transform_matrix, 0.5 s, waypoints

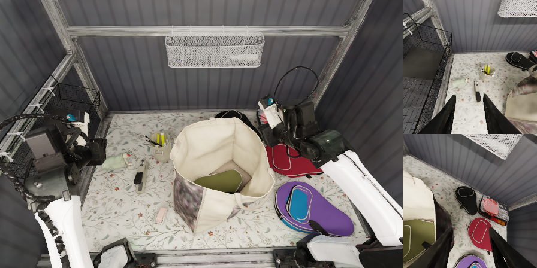R 345 -182 334, 82 15 -56, 37 -88 30, 63. L 264 357 359, 86 0 -52, 0 -100 0, 45. Camera -137 53 865, 64 -2 -77, -2 -100 0
right matrix: 0.447 0.366 0.816 0.345 0.453 -0.879 0.147 -0.182 0.772 0.304 -0.558 0.334; gripper: 0.063
left matrix: 0.516 -0.002 0.857 0.264 0.000 -1.000 -0.003 0.357 0.857 0.002 -0.516 0.359; gripper: 0.045

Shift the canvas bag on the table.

right matrix: 0.534 0.323 0.781 0.347 0.399 -0.911 0.103 -0.175 0.745 0.257 -0.616 0.314; gripper: 0.062
